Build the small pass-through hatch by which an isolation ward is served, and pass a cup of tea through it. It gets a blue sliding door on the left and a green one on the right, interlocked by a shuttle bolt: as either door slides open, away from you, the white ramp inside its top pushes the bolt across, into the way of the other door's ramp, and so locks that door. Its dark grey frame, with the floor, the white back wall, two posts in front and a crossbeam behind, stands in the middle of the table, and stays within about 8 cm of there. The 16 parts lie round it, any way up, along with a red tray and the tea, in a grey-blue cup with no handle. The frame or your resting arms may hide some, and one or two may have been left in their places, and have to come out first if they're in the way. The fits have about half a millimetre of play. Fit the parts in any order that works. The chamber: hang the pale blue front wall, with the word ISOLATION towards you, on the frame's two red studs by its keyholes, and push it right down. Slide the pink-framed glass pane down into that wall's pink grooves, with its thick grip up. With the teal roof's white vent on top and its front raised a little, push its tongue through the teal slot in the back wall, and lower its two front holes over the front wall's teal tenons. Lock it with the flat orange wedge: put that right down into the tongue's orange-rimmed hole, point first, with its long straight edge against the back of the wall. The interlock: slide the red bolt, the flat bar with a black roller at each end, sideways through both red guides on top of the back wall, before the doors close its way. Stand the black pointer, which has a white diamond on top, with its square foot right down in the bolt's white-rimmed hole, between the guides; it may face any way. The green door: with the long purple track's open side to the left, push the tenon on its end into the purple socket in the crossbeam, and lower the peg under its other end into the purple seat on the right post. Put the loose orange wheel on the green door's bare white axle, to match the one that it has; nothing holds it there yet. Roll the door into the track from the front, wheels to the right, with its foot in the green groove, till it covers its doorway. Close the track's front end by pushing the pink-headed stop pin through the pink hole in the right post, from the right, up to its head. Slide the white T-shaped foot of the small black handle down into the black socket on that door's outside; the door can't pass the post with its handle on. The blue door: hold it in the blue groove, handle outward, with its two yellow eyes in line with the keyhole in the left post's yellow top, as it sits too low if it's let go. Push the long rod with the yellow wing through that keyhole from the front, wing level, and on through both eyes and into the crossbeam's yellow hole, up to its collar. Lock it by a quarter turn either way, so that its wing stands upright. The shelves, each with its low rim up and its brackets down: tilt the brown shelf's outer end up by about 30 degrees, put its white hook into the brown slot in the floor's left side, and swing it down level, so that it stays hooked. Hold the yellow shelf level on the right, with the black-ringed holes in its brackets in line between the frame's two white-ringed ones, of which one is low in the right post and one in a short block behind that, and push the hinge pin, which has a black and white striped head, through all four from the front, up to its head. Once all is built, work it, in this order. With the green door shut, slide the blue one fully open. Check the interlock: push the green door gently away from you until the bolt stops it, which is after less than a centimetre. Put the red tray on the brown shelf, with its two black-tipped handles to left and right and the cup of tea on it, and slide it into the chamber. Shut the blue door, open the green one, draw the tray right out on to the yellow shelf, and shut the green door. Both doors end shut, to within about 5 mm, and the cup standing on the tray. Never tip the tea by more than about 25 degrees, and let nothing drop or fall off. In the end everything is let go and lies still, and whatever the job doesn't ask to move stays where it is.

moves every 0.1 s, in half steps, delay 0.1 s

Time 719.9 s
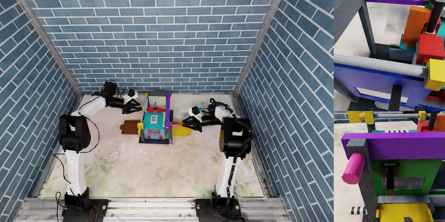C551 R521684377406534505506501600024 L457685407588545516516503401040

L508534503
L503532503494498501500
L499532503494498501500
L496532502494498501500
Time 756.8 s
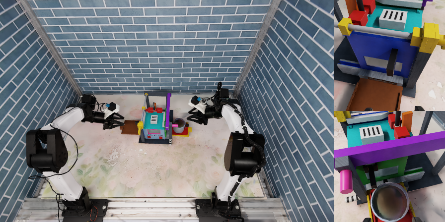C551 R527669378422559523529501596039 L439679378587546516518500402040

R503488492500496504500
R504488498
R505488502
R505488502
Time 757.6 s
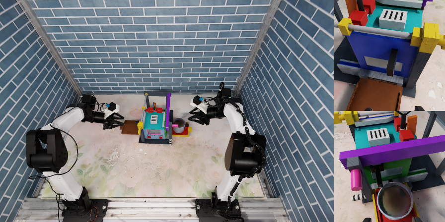C551 R528667377421557522527500596039 L439679378587546516518500402040

R501504502
R501506502
R501506502
R501506502
R501506502
R501506502
R500506500
R501506502
R500506500
R500504500
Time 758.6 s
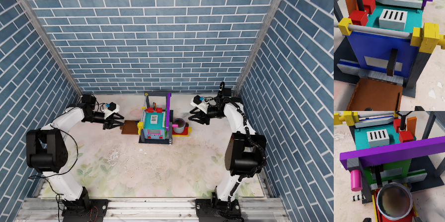C551 R528667377421557522527501596039 L439679378587546516518500402040

hold
hold
hold
hold
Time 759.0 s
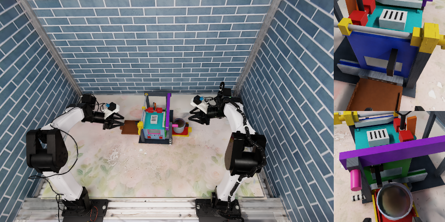C551 R528667377421557522527501596039 L439679378587546516518500402040

hold
hold
hold
hold
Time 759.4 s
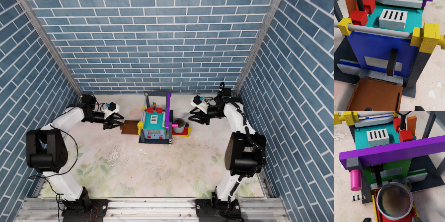C551 R528667377421557522527501596039 L439679378587546516518500402040

done
